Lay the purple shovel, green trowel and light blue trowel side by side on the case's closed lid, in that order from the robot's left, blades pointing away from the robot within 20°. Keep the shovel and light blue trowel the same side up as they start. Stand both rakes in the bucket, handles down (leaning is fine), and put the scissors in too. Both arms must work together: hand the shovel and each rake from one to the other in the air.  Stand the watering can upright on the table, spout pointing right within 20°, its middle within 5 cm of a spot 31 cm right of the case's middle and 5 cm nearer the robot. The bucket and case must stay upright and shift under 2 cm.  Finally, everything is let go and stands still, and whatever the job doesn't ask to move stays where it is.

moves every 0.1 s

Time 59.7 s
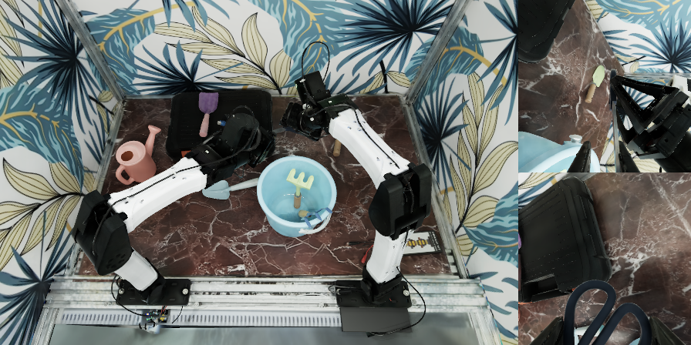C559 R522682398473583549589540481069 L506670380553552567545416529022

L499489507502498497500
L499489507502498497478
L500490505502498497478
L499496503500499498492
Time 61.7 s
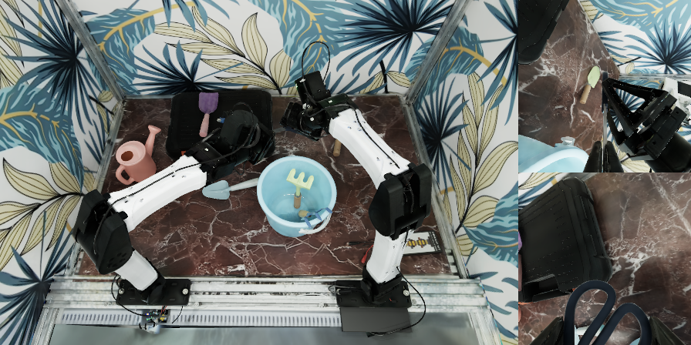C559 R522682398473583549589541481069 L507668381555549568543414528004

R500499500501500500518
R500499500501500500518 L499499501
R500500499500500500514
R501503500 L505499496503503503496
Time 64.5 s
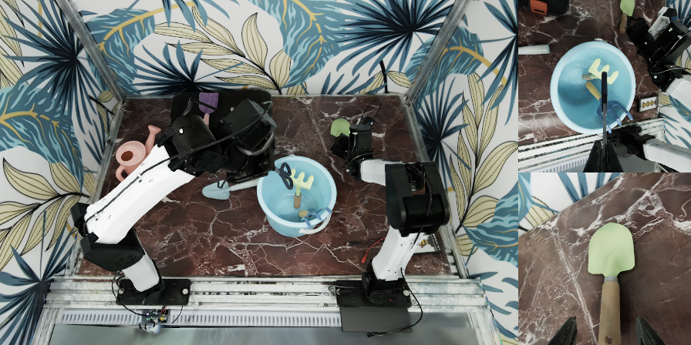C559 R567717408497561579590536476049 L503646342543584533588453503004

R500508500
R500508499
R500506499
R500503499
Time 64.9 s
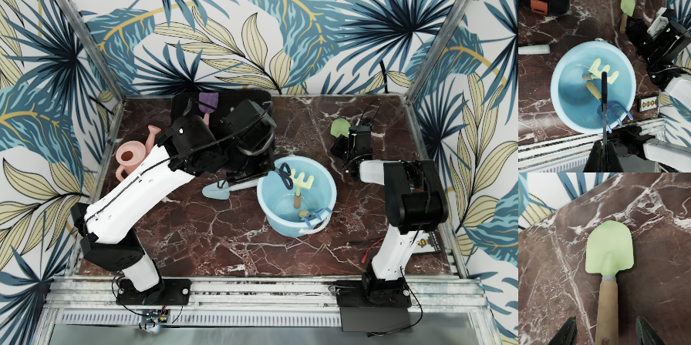C559 R567719408497561579590535476049 L503646342543584533588453503004

hold
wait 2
R499503497 L504511503497500503496
R497506494 L507522505494499506496
R495513496 L511541509489499512496
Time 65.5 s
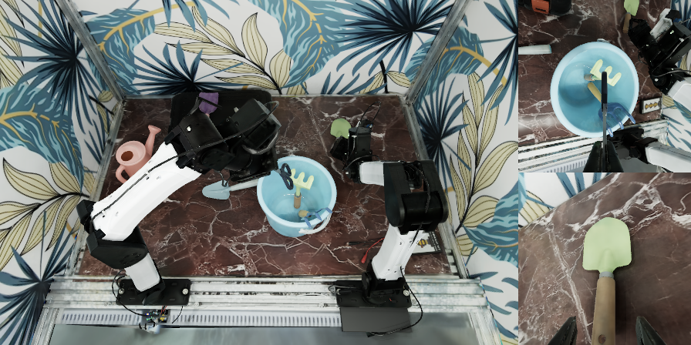C559 R567720407497562579590535476049 L505649344540586532590457505004

R493517501 L512554510485500516496
R492518506 L512561509483500517496
R491517509 L510562506482501517496
R492510509 L506560502485501514496
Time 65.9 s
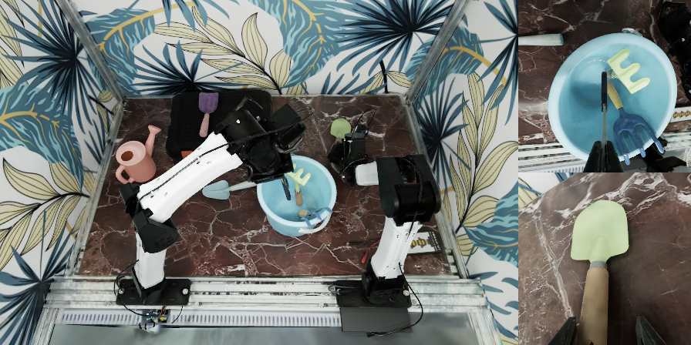C559 R566728407498564577591533475049 L510669349523595519596475511004

R494503510502500502500 L503559499487501512496
R494495509503500502500 L499554495490502508496
R494496507 L499550495493502504496
R495496506 L501542496496502501496
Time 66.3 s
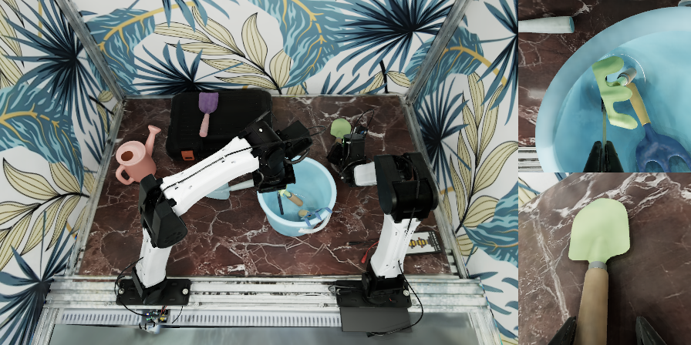C559 R566729408498563578591533475049 L509688349511599509598488513004

R495496506 L502531496
R495496506 L503514497501501496496
R495496506 L503505497501501495496
R495496505501500502460 L502495497501501495496
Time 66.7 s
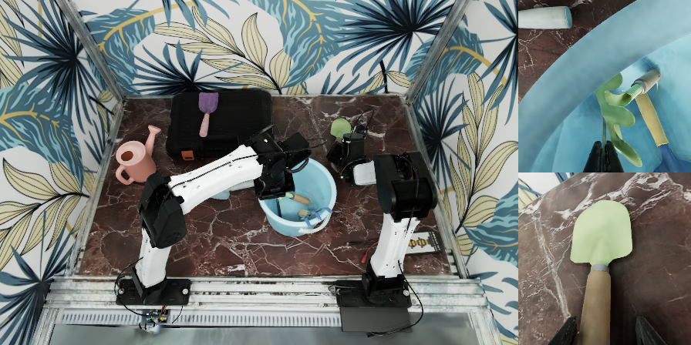C559 R566729409498562578591534475039 L510696349511599508598488513004

R496497503500500502460 L500493496501501496496
R498498501500500501471 L498493495
R499499500500500501479 L497493494
R499499500500500500479 L497493494
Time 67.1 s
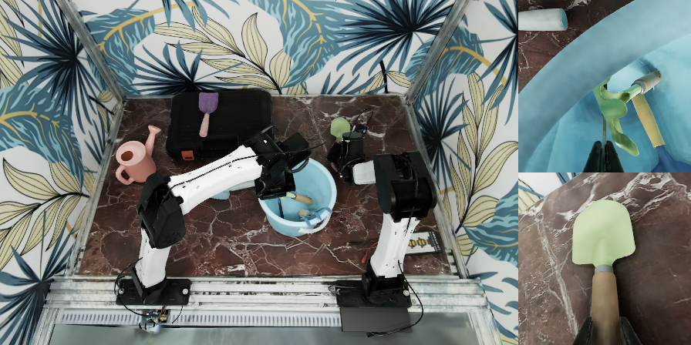C559 R565728409497562578590535475022 L510696350512599509598487513004

R499499500500499500479 L497493494
L497493494
L498495495
R500489499 L498499496499501500514
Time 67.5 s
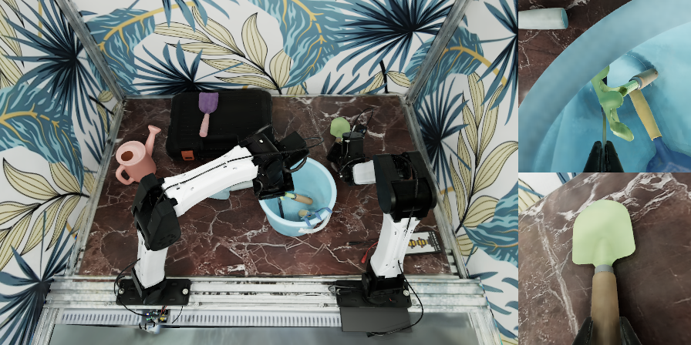C559 R565728409497562578590535475022 L510694349514598510598484513005

R500479497 L499501498499500501512
R497462499 L499497499499500501509
R494445501 L499490499
R481433515503499500490 L500475500
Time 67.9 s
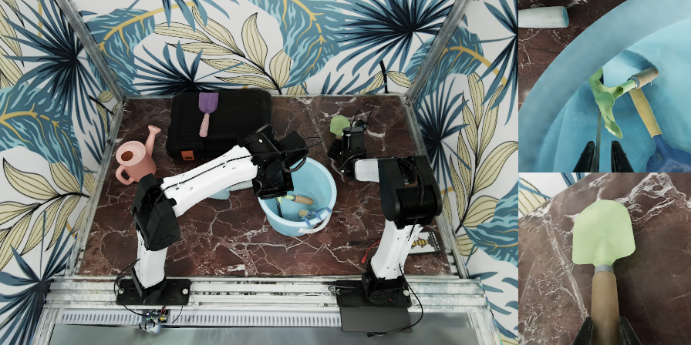C559 R563720409496564577590535476022 L509692348515598509598484512016

R471431523503498500490 L501462500
R456443525501497500490 L500461500
R448457519497497499490 L496472498497500504500
R440473511495498498490 L477493497496499509500
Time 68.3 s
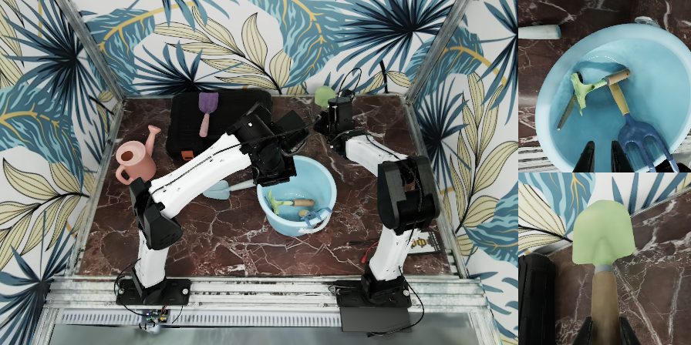C559 R546697420489558581591538485022 L511675350522597514597477512016

R435487506493498497490 L462505497496497511500
R433500498493498497490 L439507500499495513500
R433503495493499497490 L423496505504493511500
R434503493495499497490 L414490509509492510500
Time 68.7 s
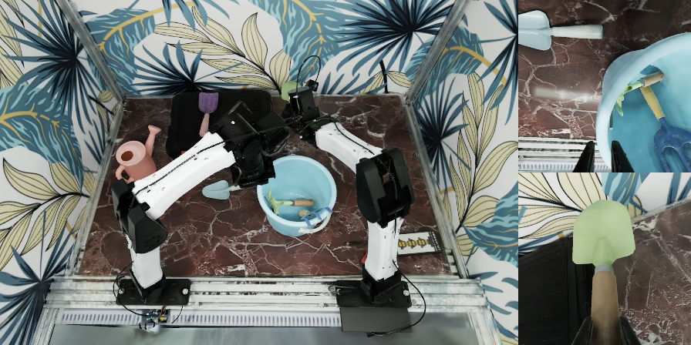C559 R519694421483562577592537491022 L493677349511599512598487518016

R434501493497500497490 L414491512511491510500
R434502491498499498490 L416500515512491512506
R433505489498499498490 L419507518512491514506
R434507489498499497490 L419511520513491515507
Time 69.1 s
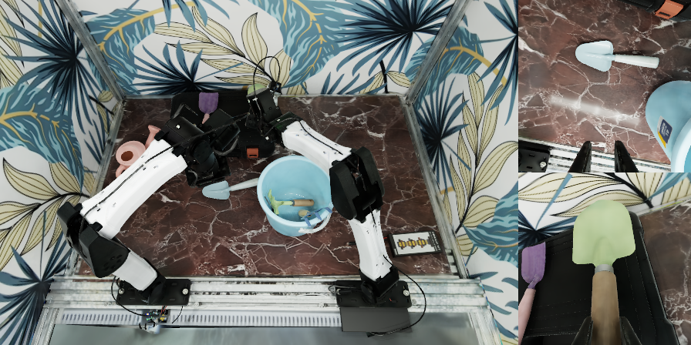C559 R495694419478563575593537496022 L468676351501598520596493527021

R434508489498500497490 L419511521514490515500
R446508490498500497490 L419512522515490516500
R458508491498501497490 L420512523516490517500
R484508495498503496490 L420514525516490517506
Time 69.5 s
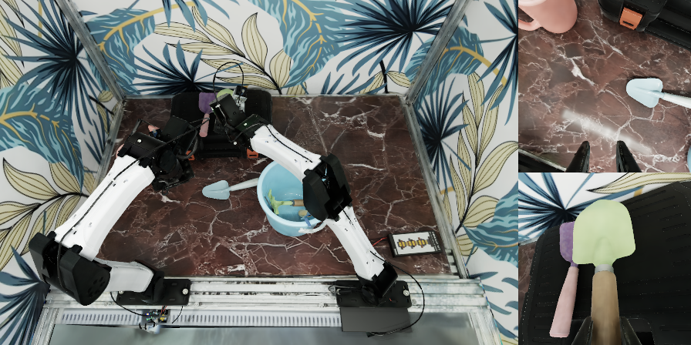C559 R469695414472563572592538502022 L438681354484594531591502542025

R502506501499505496490 L420514526516489518506
R512506503500505496490 L420514527517489518505
R511502505501505497490 L420513529517490519500
R510501506501504498490 L423514530517491518500
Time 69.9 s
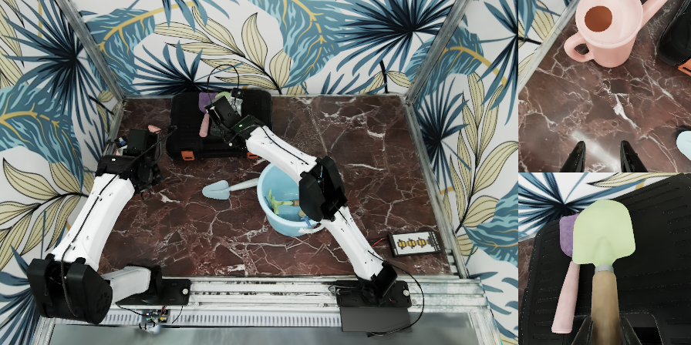C559 R468696413474565572593536501022 L412689358466586538583508556031

R510501506501504498490 L426514532517491518500
R507501505501503498490 L440519534515494515500
R506501504 L451523535513497512500
R503501503 L467524534510500509500
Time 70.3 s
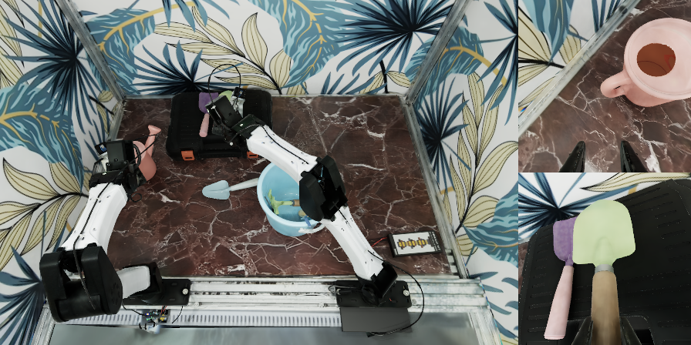C559 R470696414477565573594535498022 L394699363453578542577512563031

L477524531508501506500
L487511525507501504500
L492502520506501503500
L495497514505500502500
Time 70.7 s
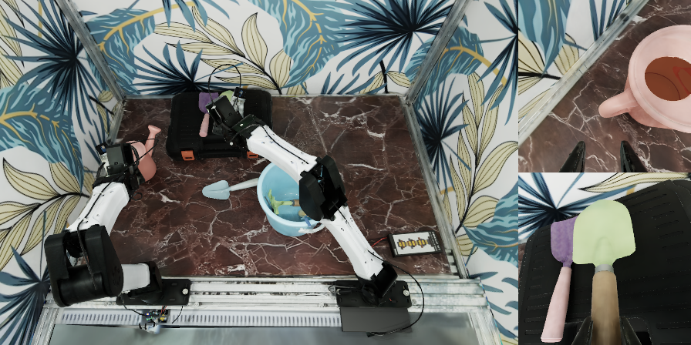C559 R470697414478565573594534498022 L390704367451574546577512563031

L497499510503500501500
L497501507
L497502506
L498502505
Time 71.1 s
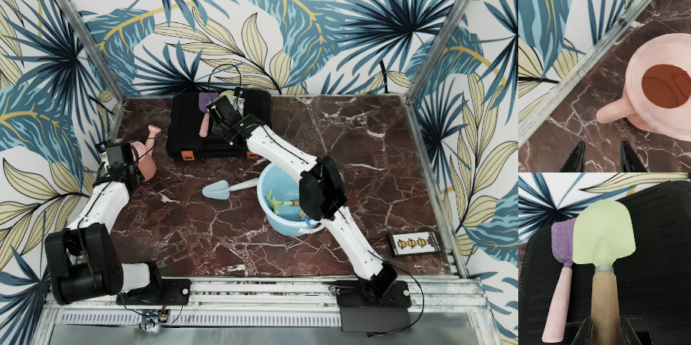C559 R470696415478565573594534498022 L390704369451574547577511563031

L499501504
L499499503
L499498502
L500498501
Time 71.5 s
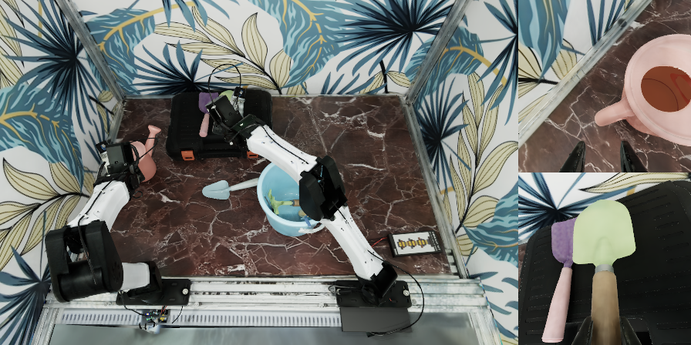C559 R470696415478565573594534498022 L390704369451573547577511563031

hold
hold
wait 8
R500506501499499500490
R501511502498499499490
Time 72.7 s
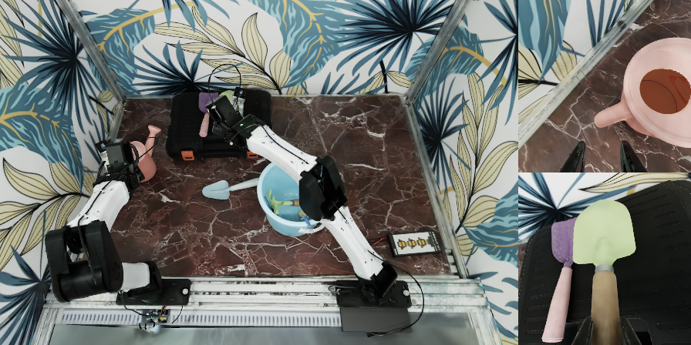C559 R470697415478565573594534498022 L390704370451573547577511563031

R501520503497498499490
R502527505496497498490
R501526504497497498490
R500524503498497498490
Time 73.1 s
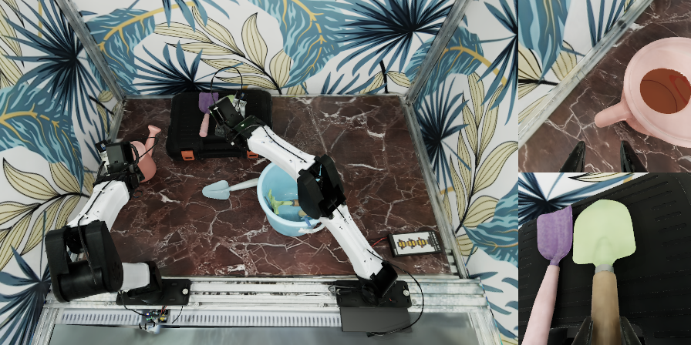C559 R472703416478568570594533497022 L390704370451573547577511563031

R499519501
R499515500
R498511499
R498508499
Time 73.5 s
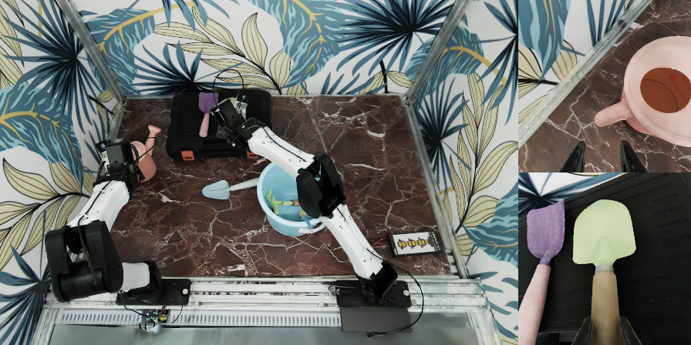C559 R472705417478568570594533498022 L390704370451573547577511563031

R498507499
R499507499
R499507499
R499506498
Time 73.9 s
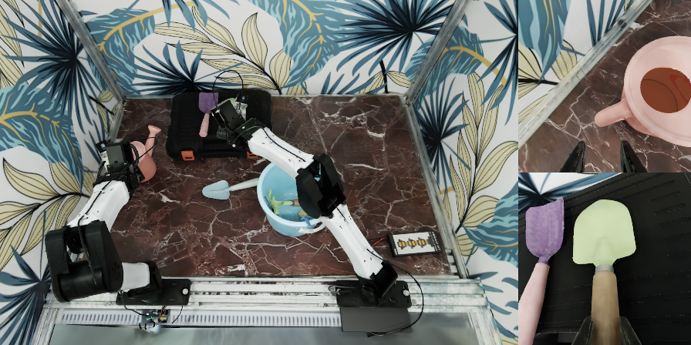C559 R472707417478568570595532498022 L390704370451573547577511563031

R499503499500499500528
R499501499500500500528
R500500499500500500523
hold
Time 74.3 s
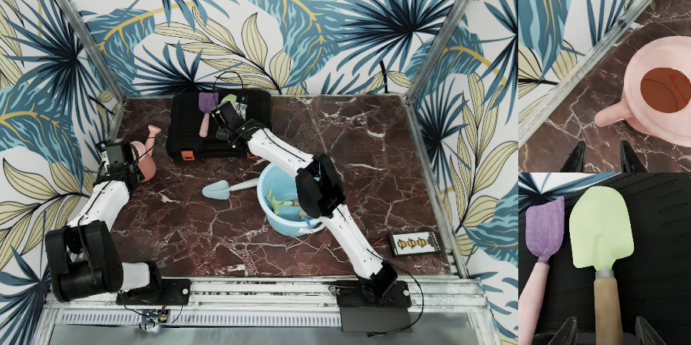C559 R472707417477568570595533499049 L390704370451573547577511563031

hold
hold
R503492497
R506485496
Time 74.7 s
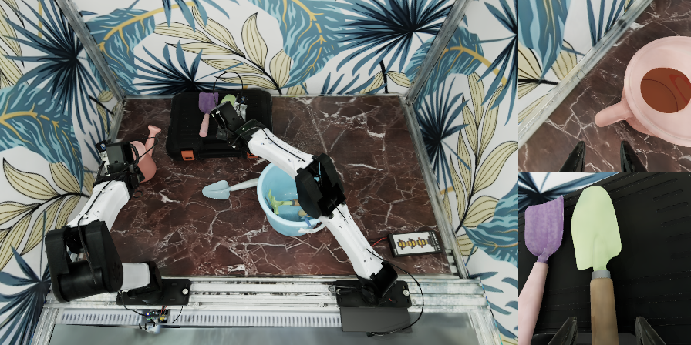C559 R472708417477568570595532499049 L390704370451573547577511563031

R512468494
R518450491
R521440488500492501500
R521437485501485502500
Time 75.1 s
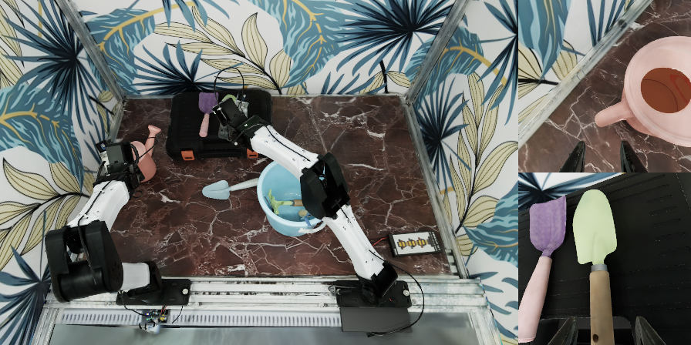C559 R475701413476570567595531502049 L390704370451573547577511563031

R519457483501473503500
R515480483501463503500
R507498484501455503500
R500502486502450504500
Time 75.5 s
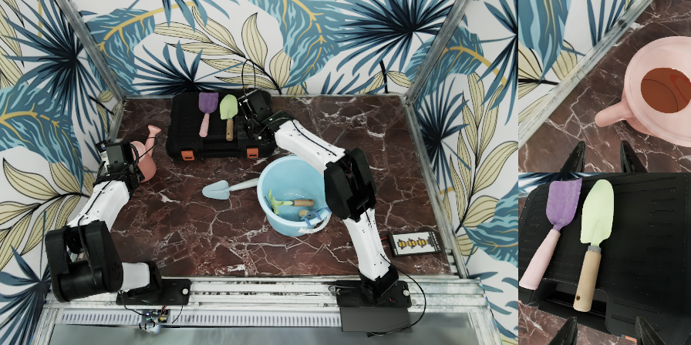C559 R483698408460573556592532525049 L390704370451573547577511563031

R495497486503446506500
R494491483504445507500
R494496477503444507500
R495506471501443505500
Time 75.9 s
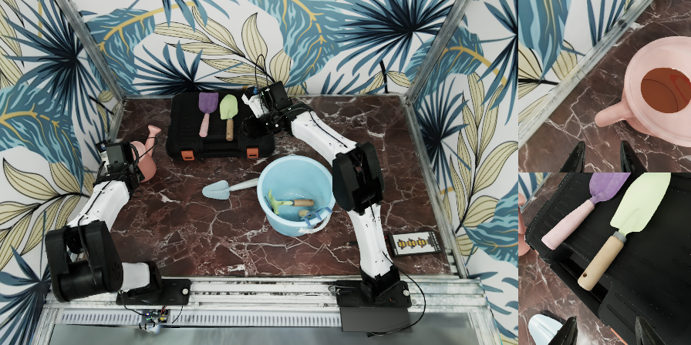C559 R486699407434569528564534569049 L390704370451573547577511563031

R498522458499443504500
R503532445496443502500
R506538430495445502500
R508537423495446503500
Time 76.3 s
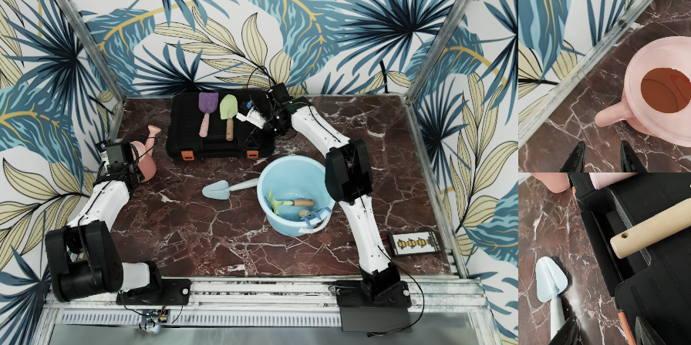C559 R487709396428569492521532592049 L390704370451573547577511563031

R509531426494454503500
R509532429492462501500
R508529444489475499500
R504513462491485501500
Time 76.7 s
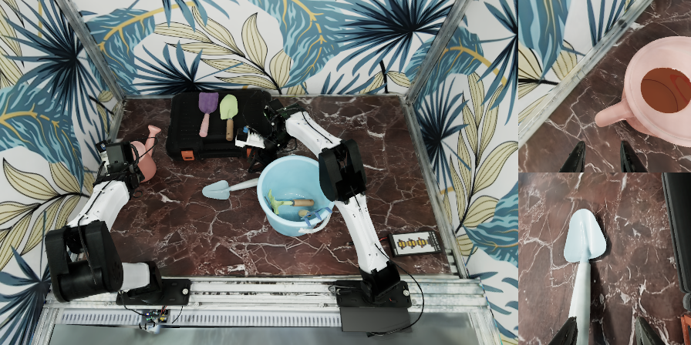C559 R489718381435569468488532594049 L390704370451573547577511563031

R502499478493492502500
R502496485493496502500
R501496486492498502500
R501496488492499502500
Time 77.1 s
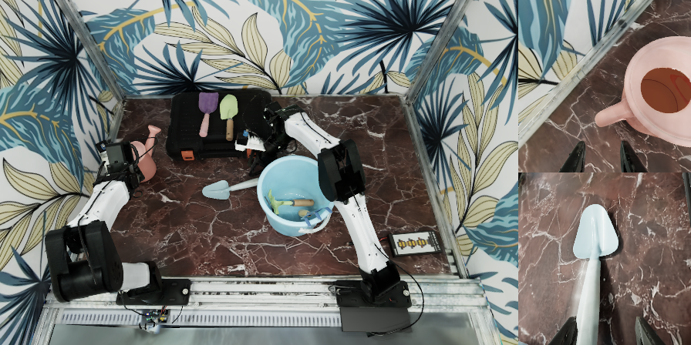C559 R490719379436569465484532593049 L390704370451573547577511563031

R500497490493500501500
R501499493495500500500
R501500496497500500500
hold
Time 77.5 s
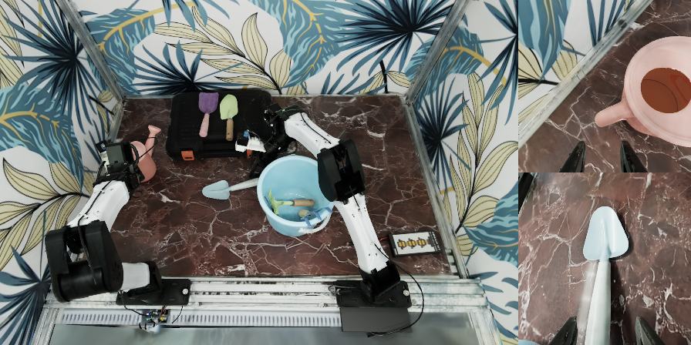C559 R490718377436566461483538591049 L390704370451573547577511563031

hold
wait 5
R499502499501500497500
R498505496502499495500
R497510492502498493500
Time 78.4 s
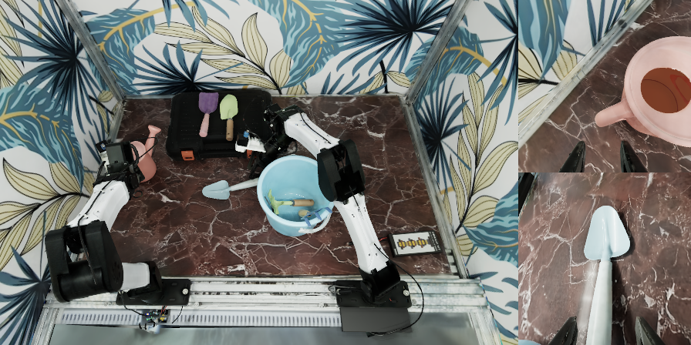C559 R490718376436566460482538591049 L390704370451573547577511563031

R496514489502498491500
R495519488502499492500
R496522489501500494500
R497521493502501496500
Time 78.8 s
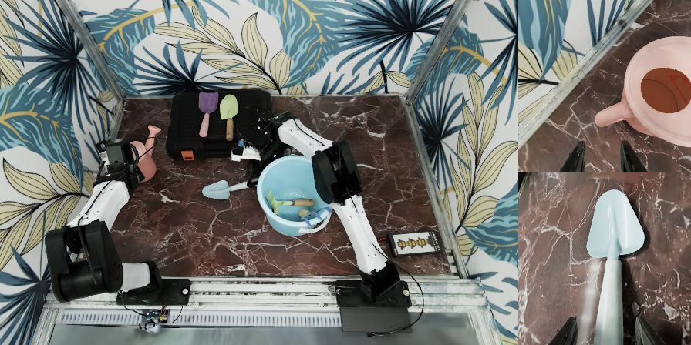C559 R488724371441569457482540590049 L390704370451573547577511563031

R496515497504501498500
R496510499504501498500
R495505500504501499500
R496500501504501499500
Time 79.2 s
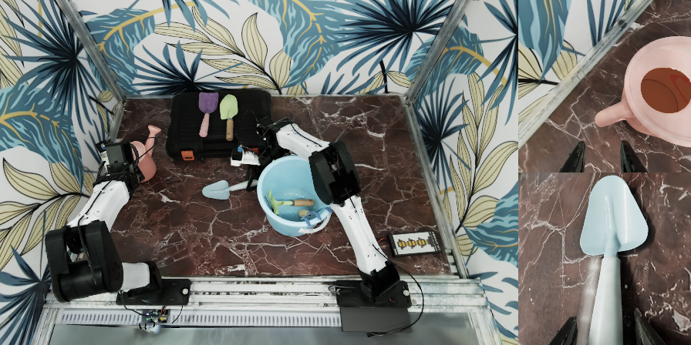C559 R487728370441569458483540590049 L390704370451573547577511563031

R498499501504501499500
R499497501503500499500
R499497500503500498500
R499497500503500498500
R500497501503500498500
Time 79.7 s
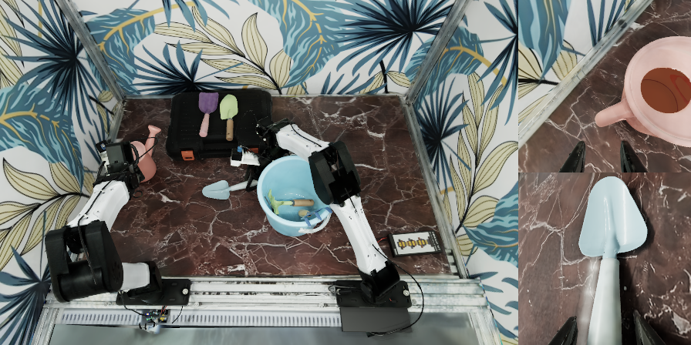C559 R487729370441569458483540590049 L390704370451573547577511563031

R500497501503500498460
R500498500503500499460
R500496500502500500472
R500494501502500501479
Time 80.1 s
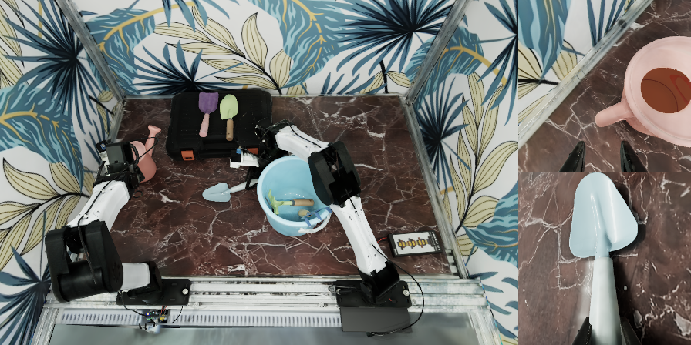C559 R487729370443571459484538591022 L390704370451573547577511563031

R500494502501501501479
R499494501500501501480
R499495501
R499495501
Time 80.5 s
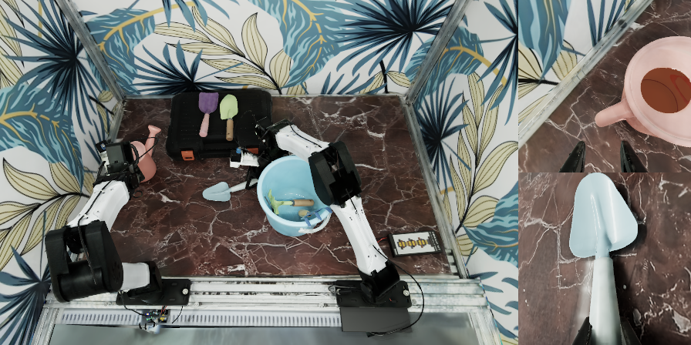C559 R487729370443572460484538591022 L390704370451573547577511563031

R493490504501502502490
R488484508502504504490
R479474514503507505490
R471466519505509507490
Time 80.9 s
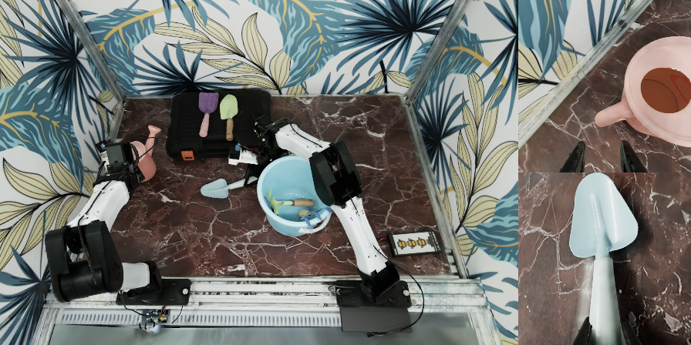C559 R485726372441572463488537592022 L390704370451573547577511563031

R465459523505513508490
R464456524503515509490
R467451525498523509490
R470448526493530508490
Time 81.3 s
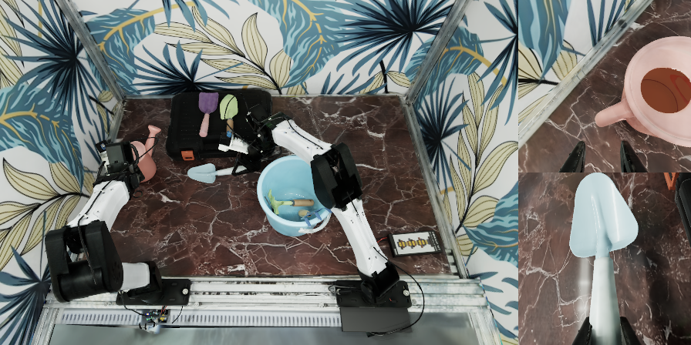C559 R476715378432569475502536593022 L390704370451573547577511563031

R478446529490538507490
R485447531489543506490
R499455540493548503490
R509461549497551501490
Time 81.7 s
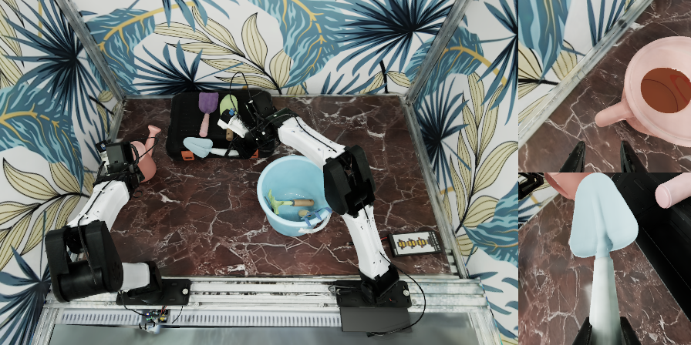C559 R473699384425566498537544582022 L390704370451573547577511563031

R519472557500552499490
R525479562502553497490
R530491565501554496490
R534499567501555495490
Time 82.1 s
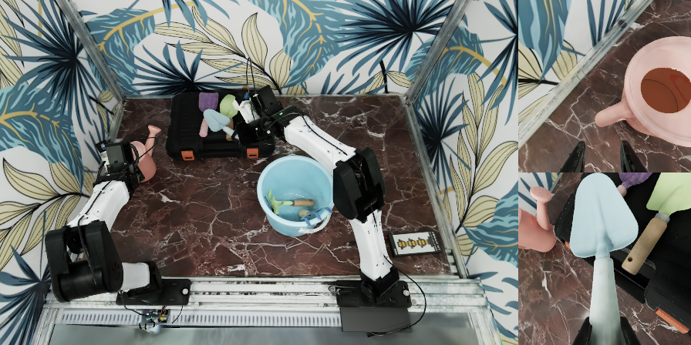C559 R479694397437572530573542554022 L390704370451573547577511563031

R535501568501555496490
R535501569502555496490
R532510562501549495490
R533521552498543494490
